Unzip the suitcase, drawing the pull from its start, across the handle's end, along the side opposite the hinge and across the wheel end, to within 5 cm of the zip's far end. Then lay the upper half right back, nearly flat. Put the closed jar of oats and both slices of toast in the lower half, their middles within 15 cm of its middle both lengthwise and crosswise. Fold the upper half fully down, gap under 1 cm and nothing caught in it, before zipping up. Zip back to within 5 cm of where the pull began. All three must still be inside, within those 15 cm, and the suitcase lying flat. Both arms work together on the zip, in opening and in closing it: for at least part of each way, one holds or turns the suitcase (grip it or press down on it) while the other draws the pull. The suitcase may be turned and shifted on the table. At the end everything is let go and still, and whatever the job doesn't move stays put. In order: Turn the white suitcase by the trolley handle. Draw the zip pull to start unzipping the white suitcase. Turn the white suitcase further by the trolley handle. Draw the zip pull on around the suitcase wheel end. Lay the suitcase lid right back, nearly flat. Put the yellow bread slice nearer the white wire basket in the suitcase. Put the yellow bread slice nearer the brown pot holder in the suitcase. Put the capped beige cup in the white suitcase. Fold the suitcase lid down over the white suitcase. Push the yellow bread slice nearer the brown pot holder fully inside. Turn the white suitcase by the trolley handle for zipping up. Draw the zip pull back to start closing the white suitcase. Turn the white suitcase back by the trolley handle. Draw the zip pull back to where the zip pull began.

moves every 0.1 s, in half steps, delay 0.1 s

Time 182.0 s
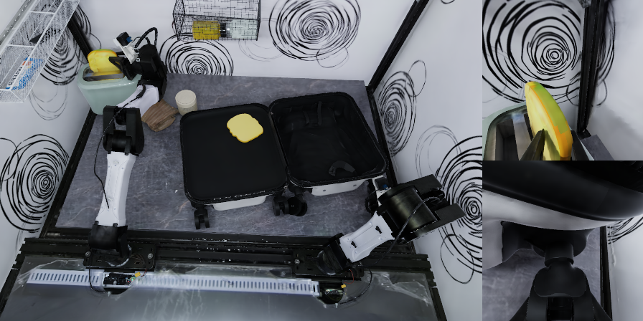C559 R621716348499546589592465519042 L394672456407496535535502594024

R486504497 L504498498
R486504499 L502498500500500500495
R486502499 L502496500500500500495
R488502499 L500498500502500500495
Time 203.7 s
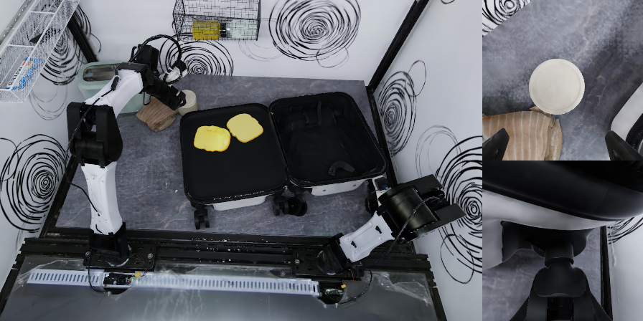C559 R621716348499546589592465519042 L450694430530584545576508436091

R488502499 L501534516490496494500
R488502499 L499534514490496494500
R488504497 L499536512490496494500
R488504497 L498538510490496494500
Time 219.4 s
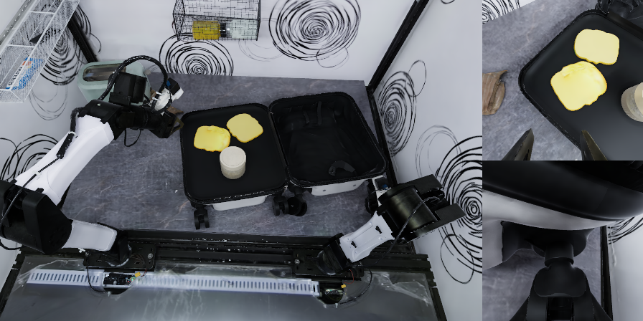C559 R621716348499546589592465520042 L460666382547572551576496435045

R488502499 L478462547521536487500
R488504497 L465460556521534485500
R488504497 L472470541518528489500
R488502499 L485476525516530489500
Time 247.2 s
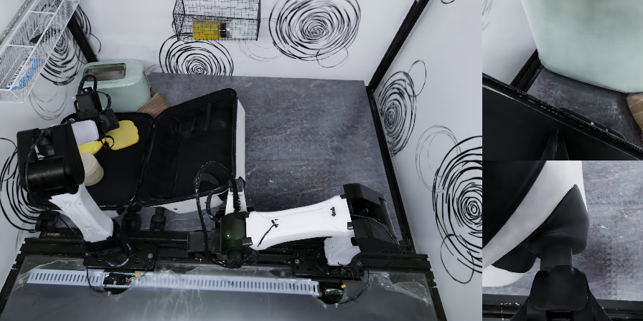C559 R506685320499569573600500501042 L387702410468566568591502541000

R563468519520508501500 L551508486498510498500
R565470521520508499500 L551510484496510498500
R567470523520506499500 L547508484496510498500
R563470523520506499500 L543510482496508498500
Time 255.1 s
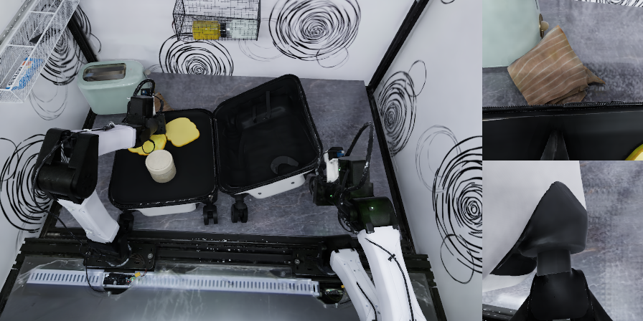C559 R564683336485578560599513507043 L433702409494567574600501508000

R506478538517490513500 L527502511502504502500
R504474540519490513500 L525502511502504502500
R500470540523490513500 L521502511
R498464542525490513500 L519502511500502500500
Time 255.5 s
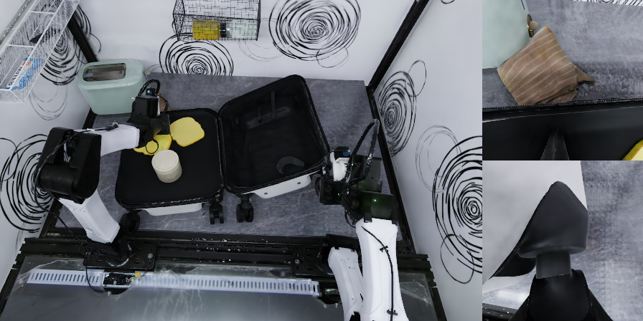C559 R569685337485581557599513507043 L437702409496567574600501505000

R496460544527490513500 L517502511500502500500
R494458546527490513500 L517502511
R494456546529490513500 L516502509502502500500
R494452548531490513500 L516502509
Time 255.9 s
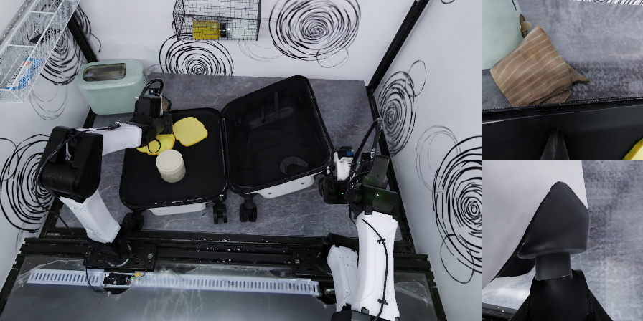C559 R572687337484582555599514508043 L439702410497567574600501504000

R490448547533490512500 L514502509
R486448547533490512500 L510502510
R482448545533490512500 L506502510
R482448545531490513500 L506502510
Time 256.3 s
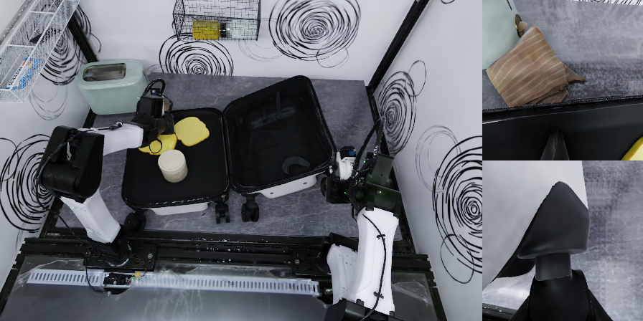C559 R573687338484582555599514508043 L440702410497567574600500503000

R480448545533492512500 L504502510
R480448545533492512500 L504502508
R480450543531492513500 L504502506
R480454543529492513500 L504502502
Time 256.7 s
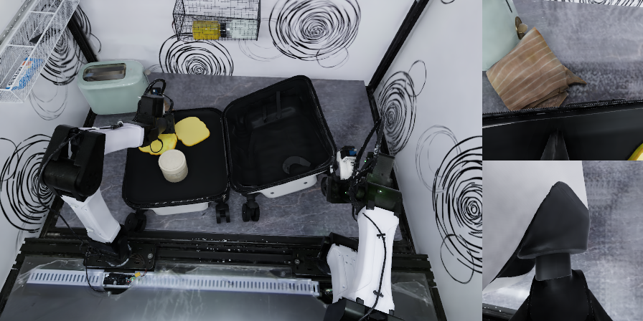C559 R574687338484582555599514508043 L440702411497566575600501504000

R480456543529492511500 L504502502
R480462539527490511500 L504502500
R480468533523490511500 L504502500
R479474527519490511500 L504502498
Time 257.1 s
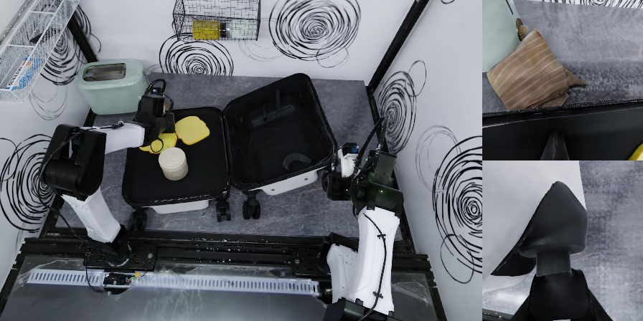C559 R574684340484579559599514508043 L440702411496566575600501504000

R479480521514492509500 L504502498
R481486515510492510500 L504502496
R480490509506490508500 L504502496
R482494507504490506500 L504502496
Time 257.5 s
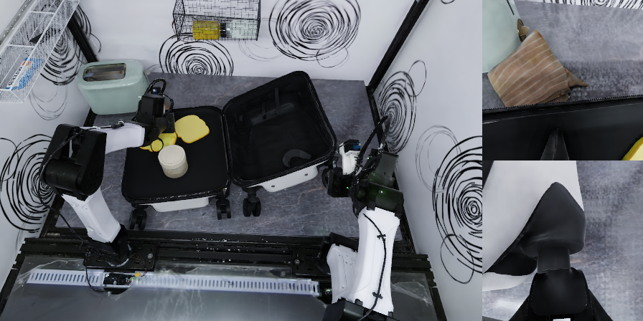C559 R574682343483575563598515508043 L440702412496566575600501505000

R484496503502490504500 L504502496
R484500501502490504500 L504502496
R484500499502490504500 L504502496
R484502499500490502500 L504502496
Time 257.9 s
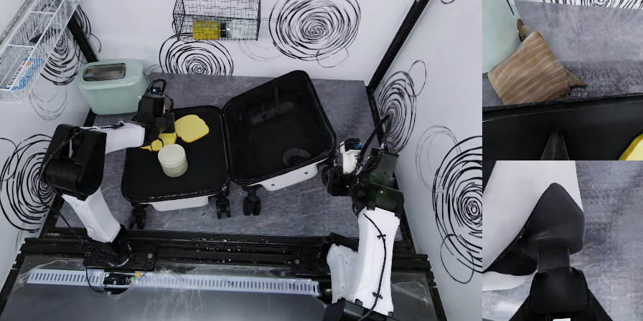C559 R573681343482574564598516508043 L440702412496566575600501505000

R486502499500490502500 L504502496
R486502499500490502500 L504502496
R486502499500490502500 L504502496
R486502499500490502500 L504502496
R486502499500490502500 L504502496
R486502499500490502500 L502502496
R492502500500490502500 L510502500498504500500
R500502500500490502500 L518502501498506500500
R512500501502490502500 L528502505498508500500
R522498503502490498500 L536502508498508500500
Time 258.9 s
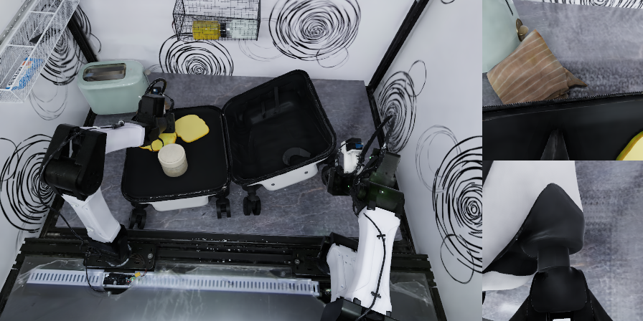C559 R573680344480573565598520508043 L441702411496566575600501504000

R540500504502490492500 L547502514500510500500
R554500503499492488500 L553502517502510500500
R568502501497494484500 L559502517502512500500
R576504496495496482500 L563502515502512500500
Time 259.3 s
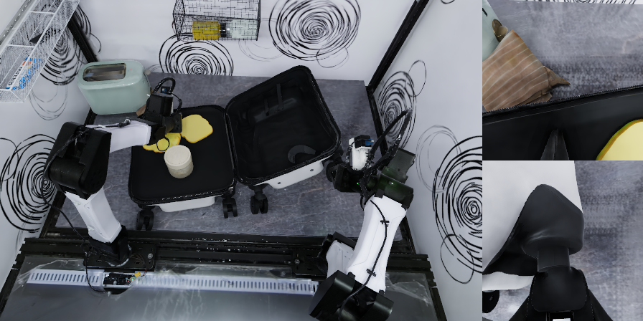C559 R578679346475570567596525510043 L449702412501567574600501497000

R578508492493498484500 L563502513502510500500
R576512490491498486500 L561504513502510500500
R573514486489496488500 L557502513502508502500
R571514487488496491500 L557504513502508502500
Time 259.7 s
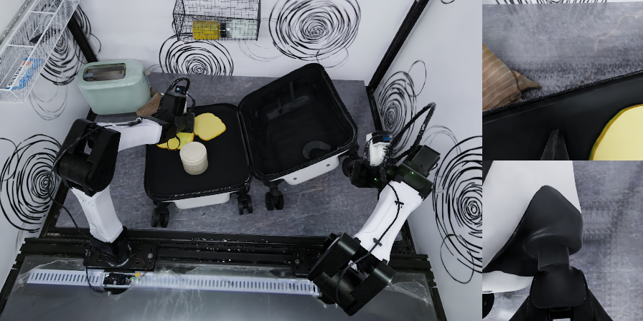C559 R590677349477569569597522510043 L460702412508567574599501489000

R571514485490496490500 L557504513502506502500
R567512485492496492500 L553504514502506502500
R543512480492498494500 L531504513
R535510480496498494500 L523506513502500502500
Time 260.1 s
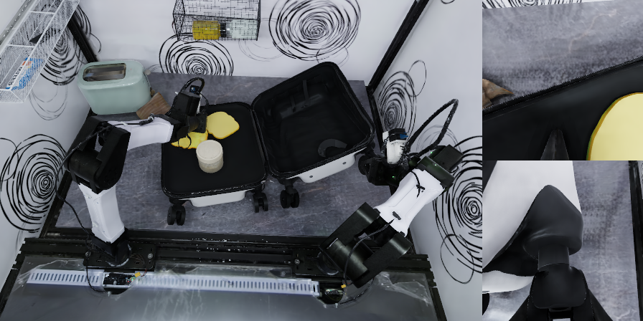C559 R602678351480569569598518511043 L472702413514567573598500481000

R531508480498498492500 L517506513502498504500
R533506484500498492500 L519506515504498504500
R531504488502498492500 L515506515
R528500491504496490500 L509506516504496504500
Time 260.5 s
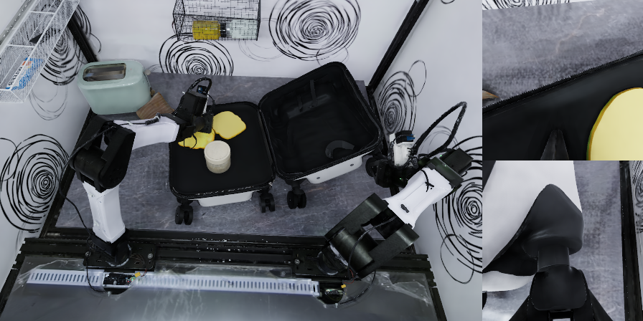C559 R607679350482570569598514511043 L477701413516567572598500478000

R524498493503496488500 L505506516502496502500
R522496493503496488500 L503506516
R522496495505496486500 L503506518504496504500
R522496493505496484500 L505506518504496504500
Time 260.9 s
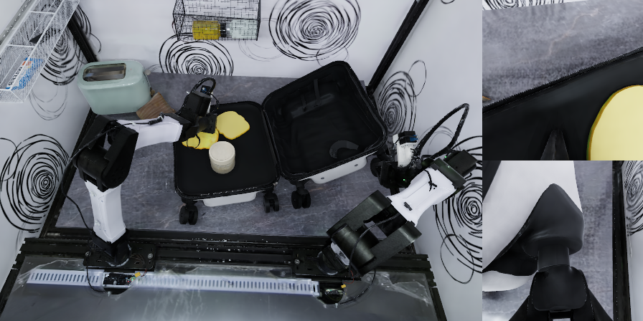C559 R611679351485569571599509511043 L480702413517567572597500477000

R524498495505496484500 L505506518504496504500
R518500493503496488500 L499506516504496504500
R510502492502496492500 L493506516504494504500
R506504490500496496500 L489506517504494504500
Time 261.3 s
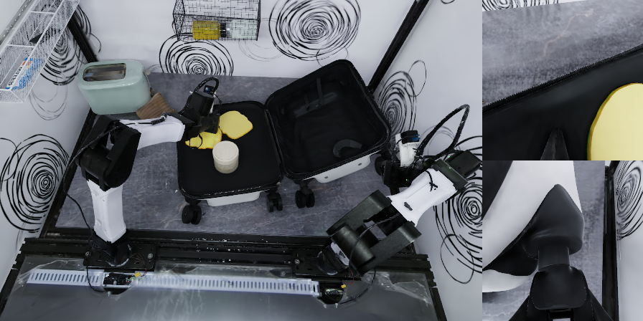C559 R613678351489568573599503512043 L482702413518567572597500476000

R504504490 L489506517504494504500
R504504490 L489506517504494504500
R504504490 L487506517504494504500
R502502490 L487506517504494502500
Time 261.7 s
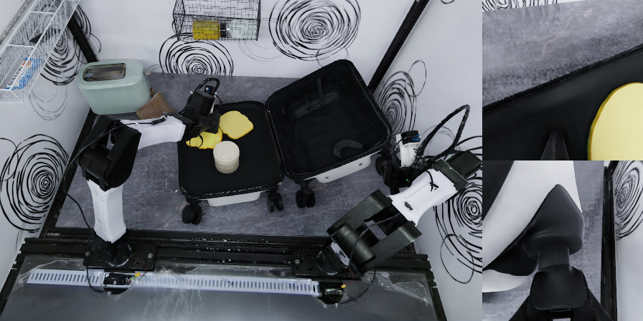C559 R614678351490568573599502512043 L483702413519567572597500475000

R498502492 L485506515504494504500
R494500496 L485506513502494504500
R490500498 L484506511502494504500
R488500499 L484506509500494504500
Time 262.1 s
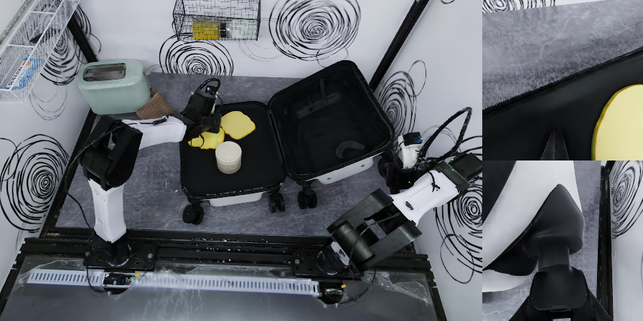C559 R615679350491568573599501512043 L484702413519566572597499475000

R488500499 L484506509500494504500
R488500499 L484506507500494504500
R490500498 L484506507
R490500498 L484506505
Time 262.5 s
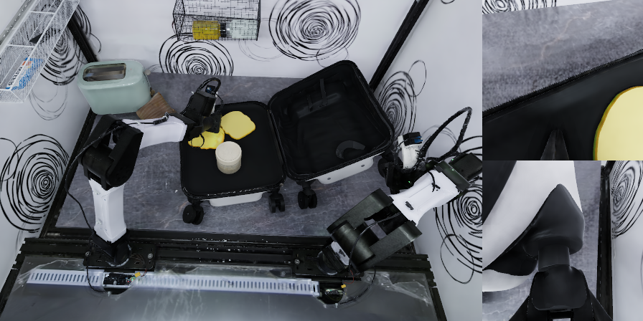C559 R615679350491568573599501512043 L484702414519566573597500475000

R490502498 L484506505
R490502498 L484506505
R490502500 L484506505
R492502500 L486506505
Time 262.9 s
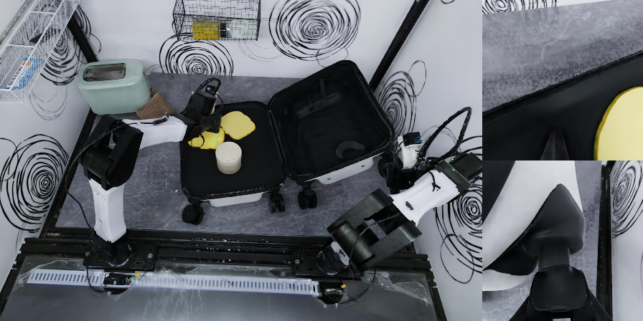C559 R615679350491569572599501512043 L483702414519566573597500475000

R492500502 L486506505
R492500502 L486506505
R492500502 L486506505
R492500502 L484506505
R492500500 L484506505
R492500500 L486506505
R492500500 L486506505
R492500500 L484506505
R492500500 L484506505
R494500500 L492484496
R494500500 L499462486
R494500500 L495438478
R494500500 L491416472
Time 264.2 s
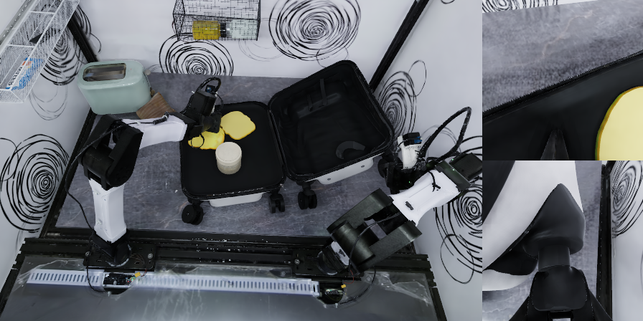C559 R615679350491569572599500512043 L483702413517568572597501476000

R494500500 L484388463504502498500
R494500500 L482362461510506494500
R494500500 L478352457517520487500
R494500500 L478352455525534481500
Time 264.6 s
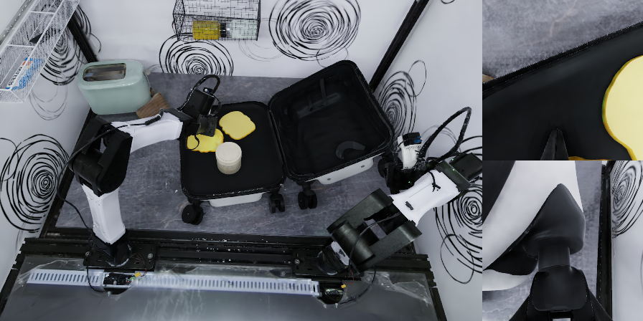C559 R615679350491569572599500512043 L478699404512576564597505475000

R494500500 L489372473527532481500
R494500500 L489388477529538481500
R496500500 L493400470529546479500
R496500500 L484406455529552479500
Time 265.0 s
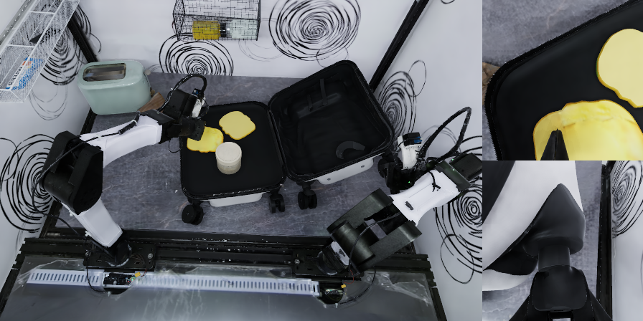C559 R615679350491569572599501512043 L471693394522578559593503462000

L484396453533552476500
L498394468537548476500
L500406464537546478500
L496418460535546478500
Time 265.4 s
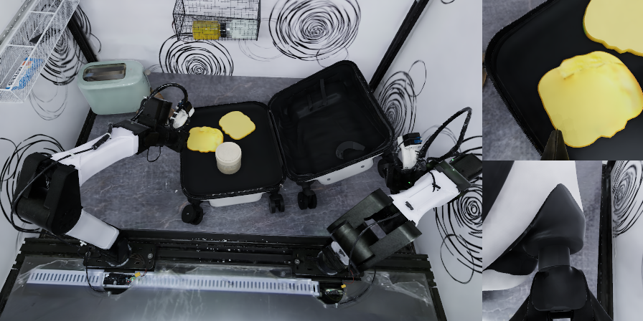C559 R615679349490569572599501512043 L464692383536578551584497446000

L488424451535544480500
L484424451537546480500
L486428449537550480500
L490432454537548482500
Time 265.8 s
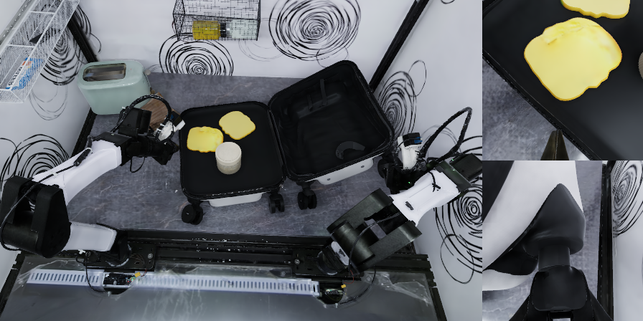C559 R615679349490569572599501512043 L457693372548576544574492433000

L492444450537554482500
L491450446537558482500
L498448466537548484500
L505454470537552484500
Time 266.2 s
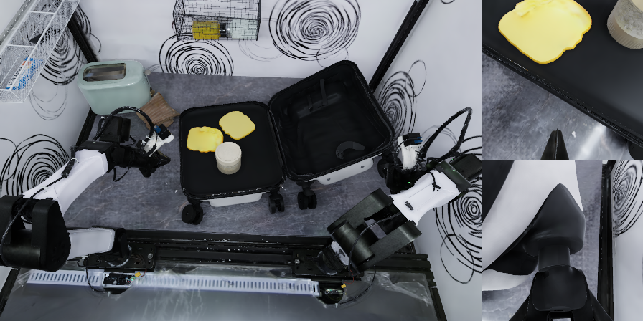C559 R615679349490569572599501512043 L452694361560573533559487420000

L505460472539556484500
L503482472537560484500
L505498474537560486500
L521508489539548486500
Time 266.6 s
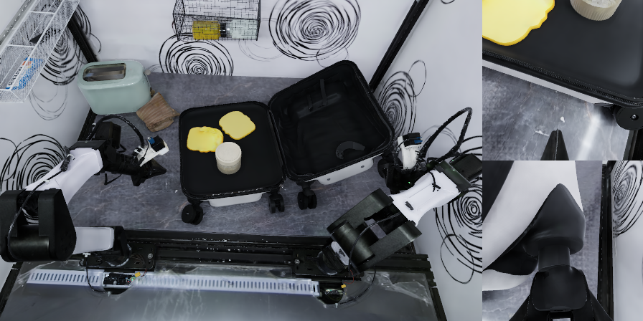C559 R615679349490569572599501512043 L450697353569570518539484409000

L528510505541534488500
L527494519539522488500
L532484541542514490500
L536480550542508490500
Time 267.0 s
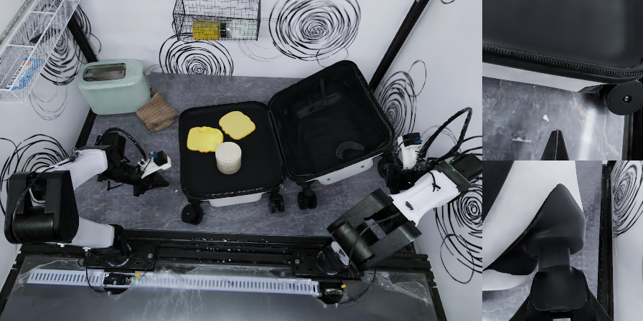C559 R615679349490569572599501512043 L451705347573568507525483405000

L536480548540506490500
L534474550536502490500
L533468555536500490500
L531464553534500490500
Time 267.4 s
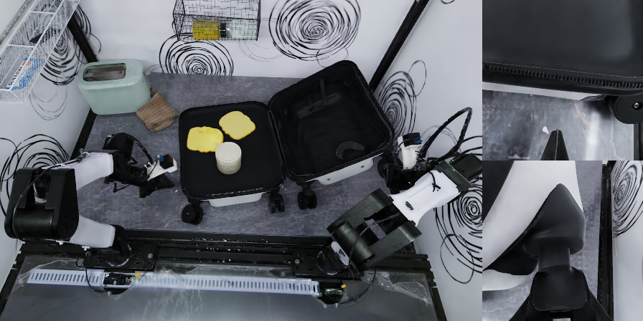C559 R615679349490569572599501512043 L455708348574567507522487403000

L526464549532500490500
L526464549530500493500
L526464547532500492500
L528464547530500493500
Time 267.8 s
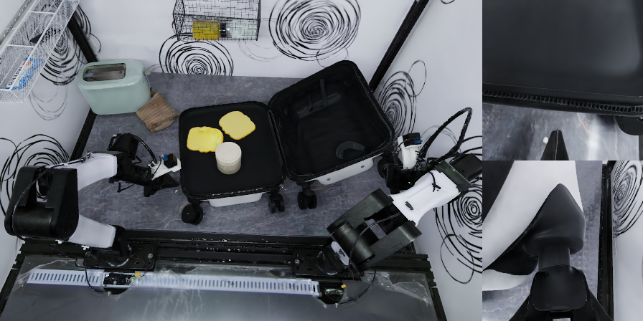C559 R615679349490569572599501512043 L458709349575566508522487403000

L522464547530500493500
L518462547532500494500
L514460545532500494500
L512458543532500494500
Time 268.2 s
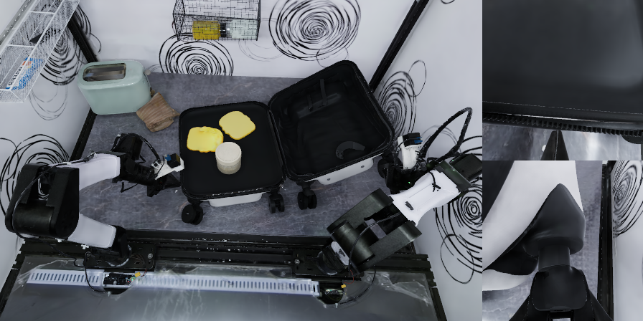C559 R615679349490569572599501512043 L460709349575566507522486403000

L512458541532500492500
L512458541532500492500
L510460540530502493500
L510468532524502495500
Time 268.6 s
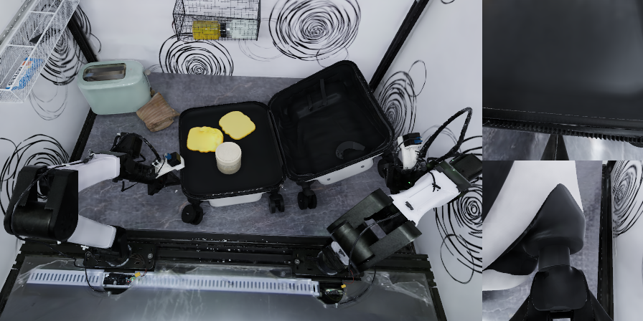C559 R615679349490569572599501512043 L461708351575565511522491403000

L507478522516502495500
L505484516512502495500
L503488512508500498500
L502490508
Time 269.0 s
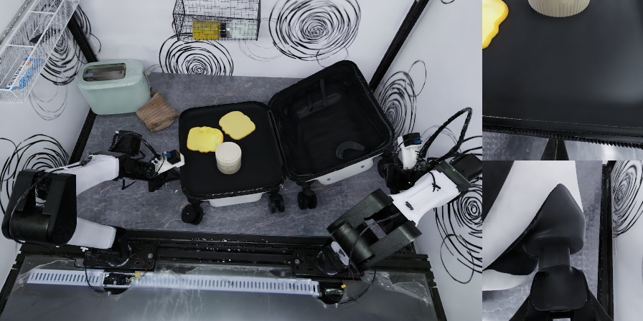C559 R615679349490569572599501512043 L461705354576564516522498402000

L502492504
L502496502
hold
hold
